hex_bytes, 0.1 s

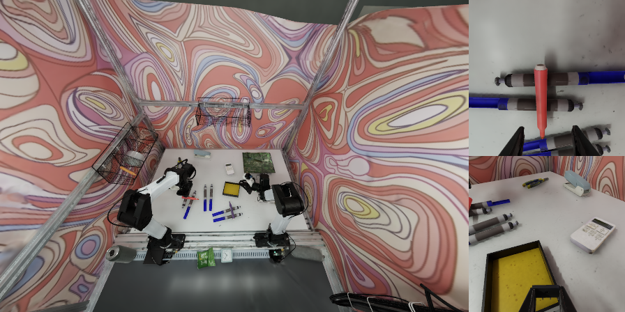R 71 838 475, -84 32 44, 47 2 88, 24. L -290 832 389, -8 100 2, 12 -1 99, 44. Camera 921, 2 75 66, 100 -3 0

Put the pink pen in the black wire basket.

800800800800800800FFF8008047FF8047F7804835
